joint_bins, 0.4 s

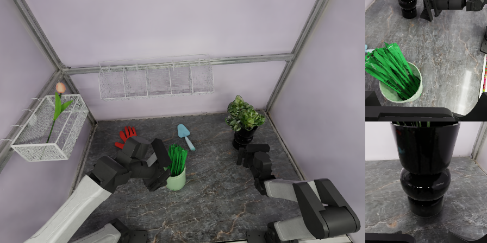R joints 9 86 21 43 10 4, 365 -272 49, 93 -3 -36, -3 -100 1, 73. L joints -34 59 67 -59 22 23, 171 133 229, 28 -63 -72, -91 -42 1, 50. Camera -96 43 858, 66 1 -75, 0 -100 -2

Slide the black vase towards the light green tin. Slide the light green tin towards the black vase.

124 152 151 130 124 126 253 111 164 134 154 115 117 145
